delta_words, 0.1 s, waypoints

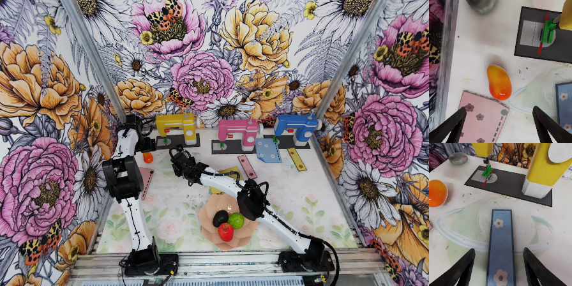R -163 855 583, -32 62 72, 91 0 41, 67. L -362 808 625, -7 95 29, 97 0 23, 93. Camera 912, 0 76 65, 100 0 0

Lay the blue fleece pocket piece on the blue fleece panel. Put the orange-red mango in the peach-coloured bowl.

R right 1 down 4 near 1 tipright 1 open 1 L away 1 tipaway 0 open 1
